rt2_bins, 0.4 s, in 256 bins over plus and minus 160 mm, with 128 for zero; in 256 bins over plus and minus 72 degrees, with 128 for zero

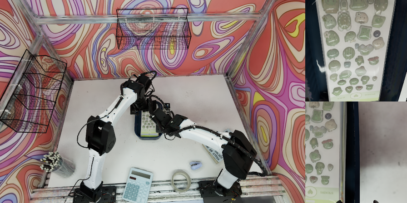R 306 -50 108, 49 4 -87, -6 -99 -8, 32. L 383 43 126, 3 -22 -98, -2 -98 22, 91. Camera -84 30 937, 55 -3 -83, -5 -100 0

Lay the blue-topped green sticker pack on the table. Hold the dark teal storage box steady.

0 142 130 103 128 128 127 190 130 123 92 128 133 125 0
